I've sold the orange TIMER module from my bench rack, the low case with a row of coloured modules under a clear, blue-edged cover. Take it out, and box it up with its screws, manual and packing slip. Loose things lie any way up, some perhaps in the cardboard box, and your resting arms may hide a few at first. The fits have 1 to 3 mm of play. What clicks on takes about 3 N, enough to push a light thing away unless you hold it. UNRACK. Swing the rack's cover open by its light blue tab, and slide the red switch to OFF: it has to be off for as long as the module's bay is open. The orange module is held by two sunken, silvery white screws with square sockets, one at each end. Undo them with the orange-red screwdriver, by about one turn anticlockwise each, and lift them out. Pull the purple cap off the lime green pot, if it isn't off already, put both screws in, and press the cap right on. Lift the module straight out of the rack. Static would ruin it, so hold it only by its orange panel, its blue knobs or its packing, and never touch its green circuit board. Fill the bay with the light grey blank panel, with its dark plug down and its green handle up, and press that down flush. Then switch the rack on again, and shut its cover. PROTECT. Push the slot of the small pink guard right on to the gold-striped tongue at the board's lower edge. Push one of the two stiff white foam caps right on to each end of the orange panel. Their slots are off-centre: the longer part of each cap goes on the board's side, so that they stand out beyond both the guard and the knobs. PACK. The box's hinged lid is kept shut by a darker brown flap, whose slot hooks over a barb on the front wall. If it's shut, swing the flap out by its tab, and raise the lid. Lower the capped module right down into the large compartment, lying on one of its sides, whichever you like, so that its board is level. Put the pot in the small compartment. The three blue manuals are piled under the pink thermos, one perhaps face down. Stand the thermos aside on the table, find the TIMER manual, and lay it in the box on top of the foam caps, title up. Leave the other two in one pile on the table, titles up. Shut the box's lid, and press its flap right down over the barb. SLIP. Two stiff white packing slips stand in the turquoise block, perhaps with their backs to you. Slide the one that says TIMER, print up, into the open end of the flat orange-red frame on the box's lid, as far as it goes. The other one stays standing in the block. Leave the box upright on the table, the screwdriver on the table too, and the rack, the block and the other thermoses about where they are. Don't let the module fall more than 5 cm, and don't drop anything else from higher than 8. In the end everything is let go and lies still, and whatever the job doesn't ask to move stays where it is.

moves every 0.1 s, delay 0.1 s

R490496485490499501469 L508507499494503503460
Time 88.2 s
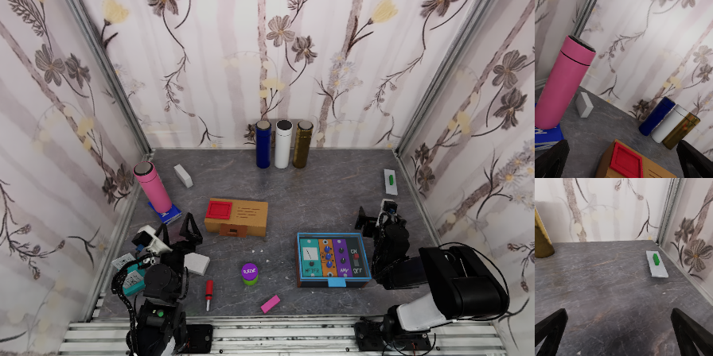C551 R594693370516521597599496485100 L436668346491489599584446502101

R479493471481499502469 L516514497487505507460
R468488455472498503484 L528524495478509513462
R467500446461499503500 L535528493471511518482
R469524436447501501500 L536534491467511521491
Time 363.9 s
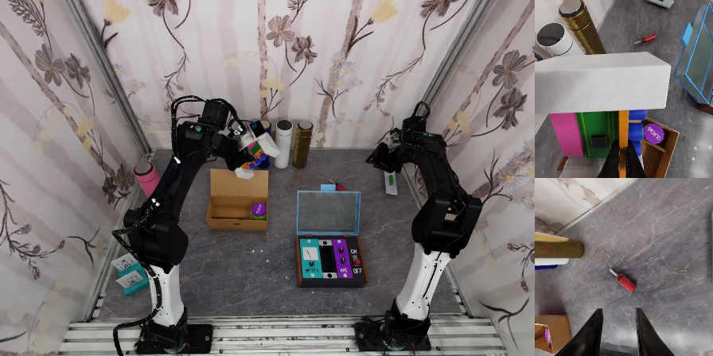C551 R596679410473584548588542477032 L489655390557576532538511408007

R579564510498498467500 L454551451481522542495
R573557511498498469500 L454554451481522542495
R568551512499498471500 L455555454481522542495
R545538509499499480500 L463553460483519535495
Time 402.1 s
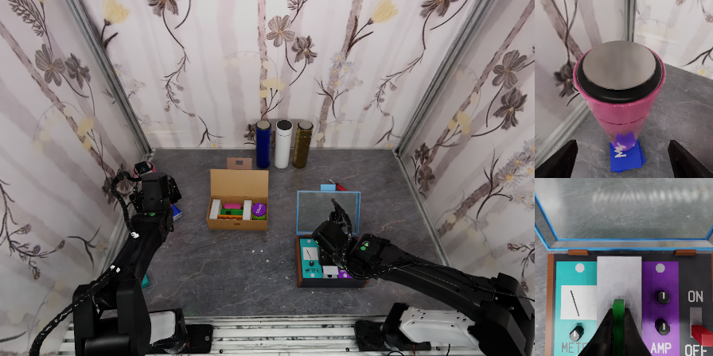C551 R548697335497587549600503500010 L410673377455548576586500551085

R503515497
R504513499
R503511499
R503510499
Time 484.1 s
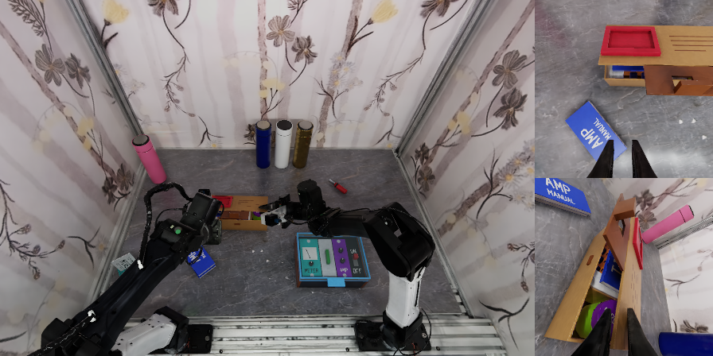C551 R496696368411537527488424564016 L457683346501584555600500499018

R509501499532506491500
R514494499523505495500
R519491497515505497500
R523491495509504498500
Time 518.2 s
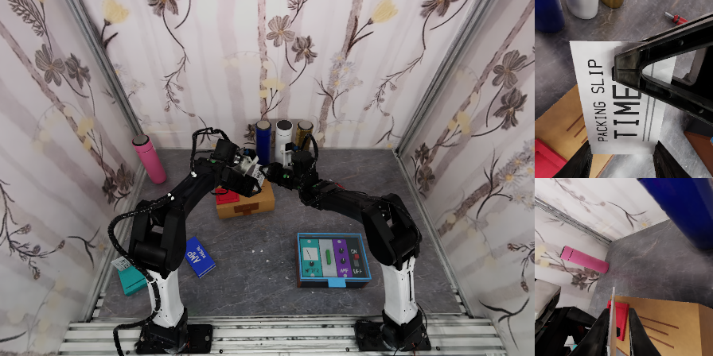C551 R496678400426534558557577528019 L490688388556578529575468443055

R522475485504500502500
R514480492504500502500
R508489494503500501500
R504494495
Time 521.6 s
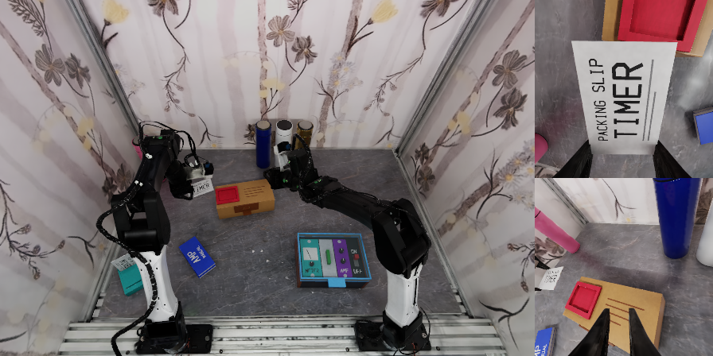C551 R499680397440552561580536548019 L431693386511599508533504406055

R503540503508497463500 L498519486491512508500
R504529503505499474500 L502518486491507505500
R504520503502500483500 L503516485491504503500
R503514503500501490500 L500514485492503502500
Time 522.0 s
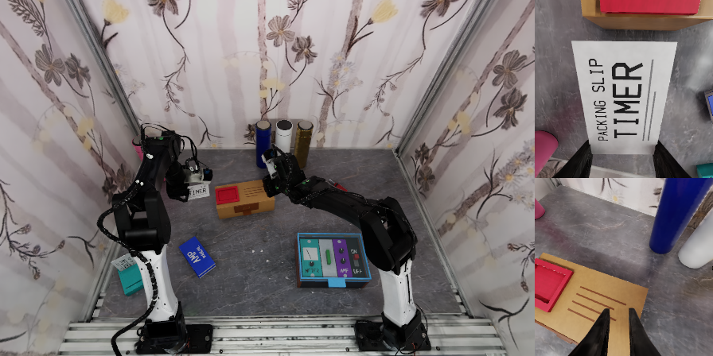C551 R499688397455563563584506553019 L429695386504600506522505403055

R500511503500501494500 L498513485492502502500
R499511502499501496500 L498513485492502502500
R498512502499501496500 L498512485492501502500
R498510501498501497500 L499510487493501501500
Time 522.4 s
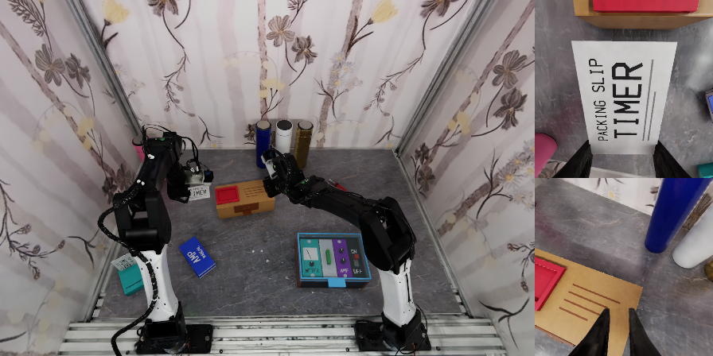C551 R500689398459565564585501553019 L429696385503600505521504402055

R498507499 L500507490495501501500
R498502499 L500503493496501500500
R499499499 L501501496
R499498500 L501499498
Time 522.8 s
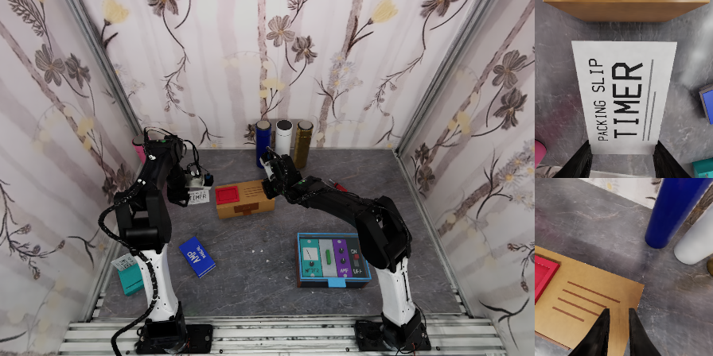C551 R500692398461567563585500553019 L428699382502600499520499402055

L501498501
L501497502
L501497503
L500497503
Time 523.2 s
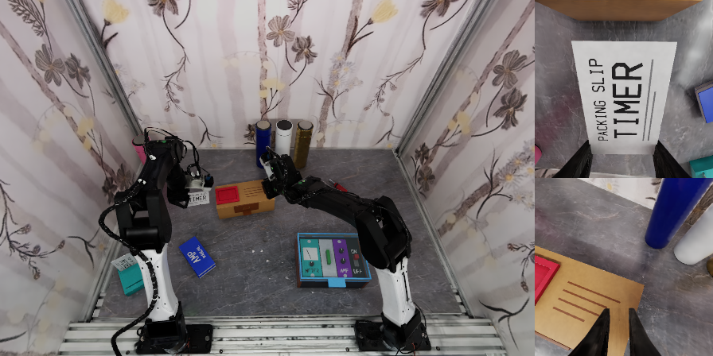C551 R500692398461567563585500553019 L428699381502600498520497402055

L500498503
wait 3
R499502500 L502501502
R498505499 L504501502
R497511498501501501500 L507503503
R496515498 L508503503
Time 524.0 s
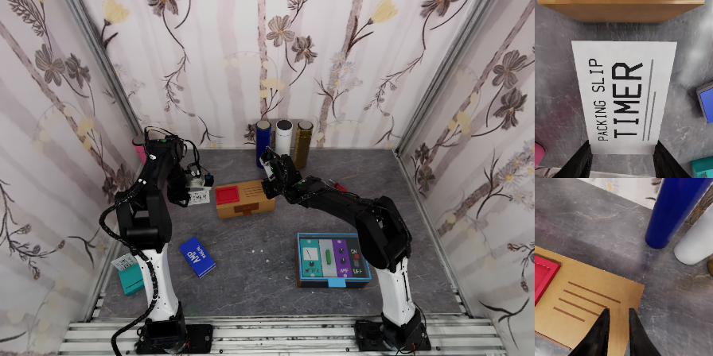C551 R499692397460566564585500553019 L429698382502600499519498402055

R497519498 L508503503
R500523498 L506503503
R502523498 L505503504
R503521499 L505504504501497500500
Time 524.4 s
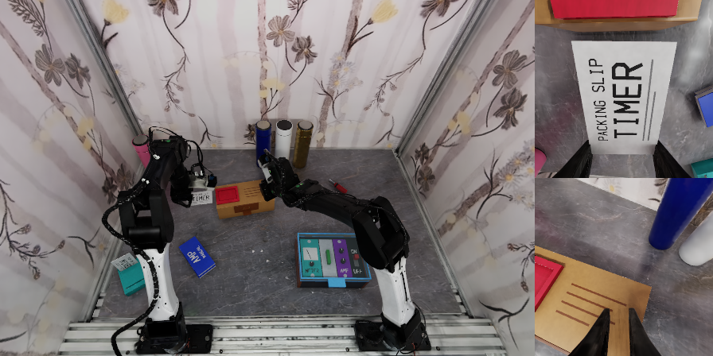C551 R498694397460565564585500553019 L431699382502600498518498402055

R503518499 L505504503501497500500
R502517499 L504504503
R503518498 L504504502
R503516498 L502504501
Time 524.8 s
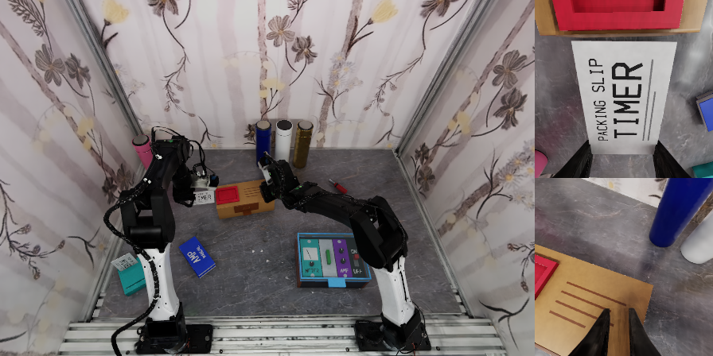C551 R498696397460565565585500552019 L433699383502600499518499402055

R503515498 L502504501
R503513498 L501504500
R503512498 L501504500
R503512498 L501504500
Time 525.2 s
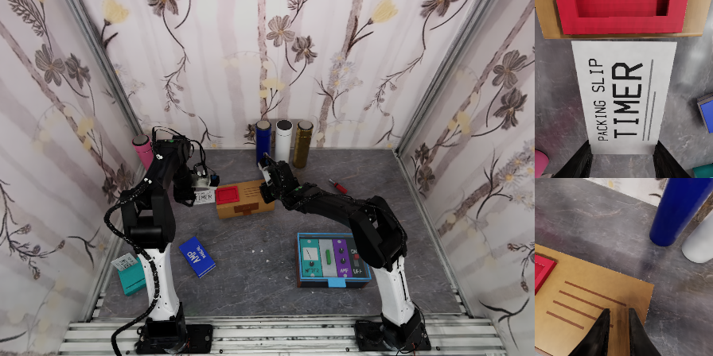C551 R498697397460565565585500552019 L433700384502600499518499402055

R503512498 L500504500
R503511498 L500504499
R502508498 L500504498
R501503499 L500503498
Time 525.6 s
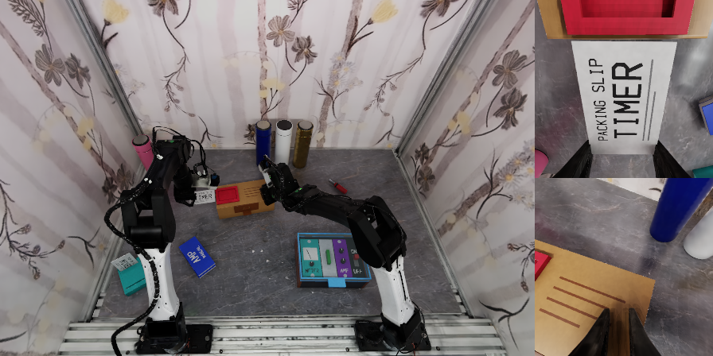C551 R499700397461566564585500552019 L433700384502600500520499402055

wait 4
R500502499
R500503499 L501501500
R501505499 L501502500500500499500
R501506499 L502503500
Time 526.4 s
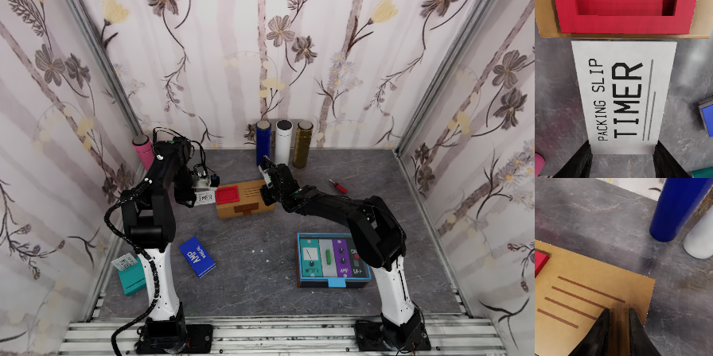C551 R499700397461565565585500552019 L433701383502600499521499402055

R501506499 L502504500
R501506499 L503504501
R501506499 L503503501
R501506499 L503502502
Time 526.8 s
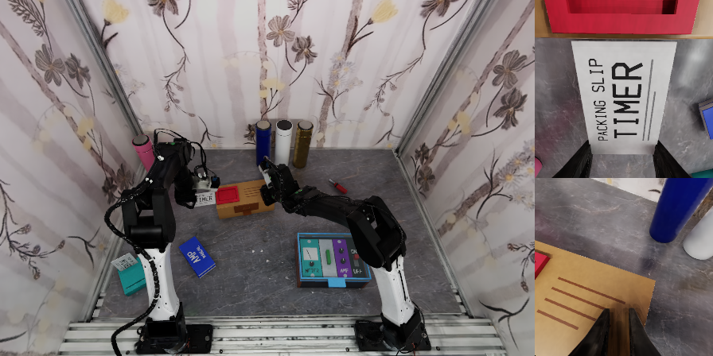C551 R498700397460564565585500552019 L433702383502600499521498402055

R501506499 L502501501
R501506499 L502500501
R501506499 L502500501
R501506499 L502500501
R501506499 L502500501
R501506498
R501506498
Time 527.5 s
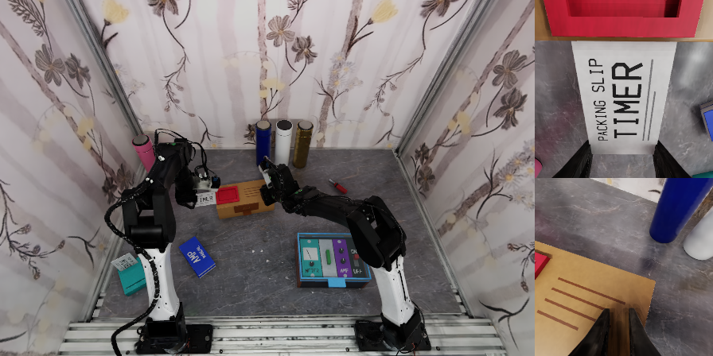C551 R498700397460564565585500552019 L433703383502600499521499402055

R501505498
R501505498
R501505498
R501505498
R501505498
R501505498
R501505498 L501499500
R501505498 L501498500
R501505498 L501498500
R501504498 L501497501
R501505498 L501497501
R501505498 L501497501
R501505498 L501497501
R501505498 L501497501
R501505498 L501497501
R501505498 L501497501
R501505498 L501497501
R501505498 L499498500
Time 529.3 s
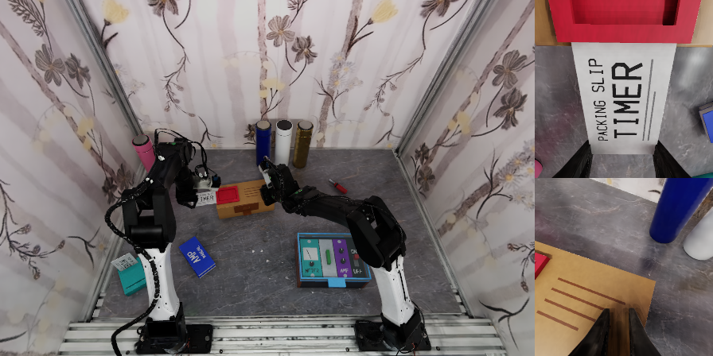C551 R498700397460564565585500552019 L434702384504600499521499402055

R501505498 L497499499
R501505498 L497499499
R501505498 L497499499
R501505498 L497500499
R501505498 L497500499
R501505498 L497500499
R501505498 L497500499
R501505498 L497500500
R501505498 L497500500
R501505498 L498500500
R501505498
R501505498
R501505498
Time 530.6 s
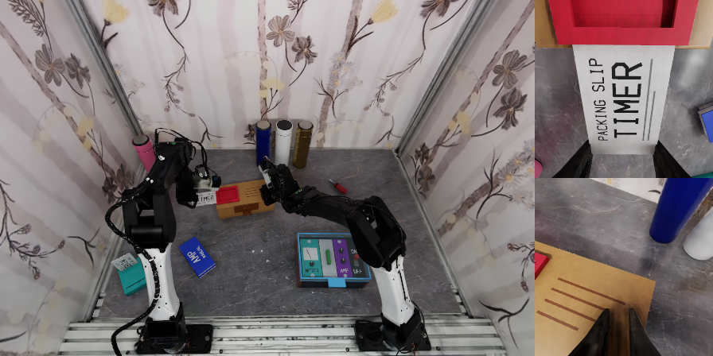C551 R498700397460564566585500552019 L434702384504600499521498402055

R501505498
R501505498
R501505498
R501505498 L501500500
R501505498 L502500500
R501505498 L504500501
R501505498 L506500502
R501505498 L508500502
R501505498 L510500503
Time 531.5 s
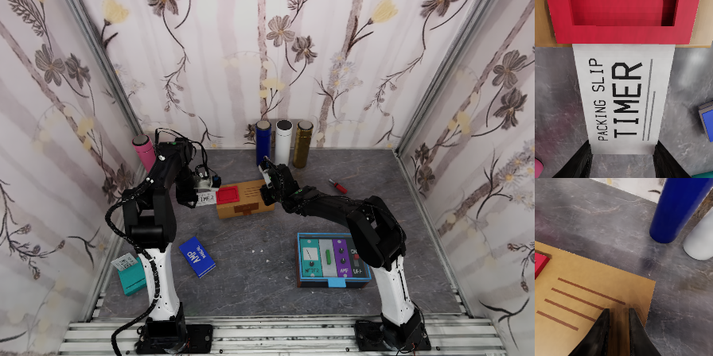C551 R498700397460564566585500552019 L434702384503600499520498402055

R501505498 L512500504
R501505498 L515500505
R501505498 L519501505
R501505498 L521501505
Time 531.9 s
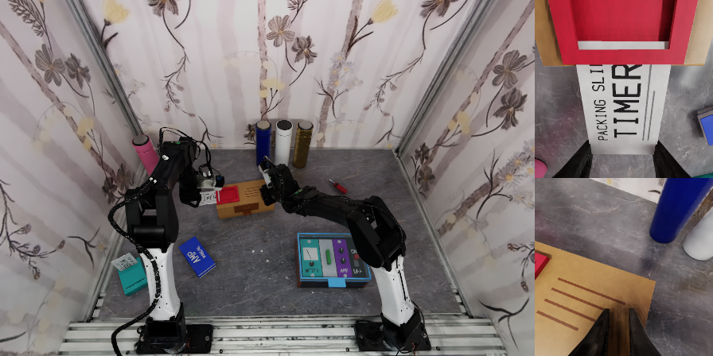C551 R498700397460564566586500552019 L438702385502600500519500402055

R501505498 L521502504
R501505498 L521502504
R501505498 L520502504
R501505498 L520502504
